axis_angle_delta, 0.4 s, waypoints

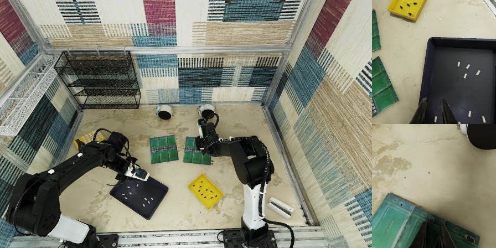R 474 -154 19, 68 18 -71, 26 -97 0, 16. L 233 127 96, -9 -57 -82, -89 41 -19, 19. Camera -127 -61 884, 63 -1 -77, -3 -100 -1

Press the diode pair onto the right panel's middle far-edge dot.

right position: -1.1 0.7 4.0; rotation: -0.29 -0.33 0.90 12.7; gripper: 1.6
left position: -0.5 1.4 -0.5; rotation: 0.88 -0.44 -0.14 6.9; gripper: 1.8
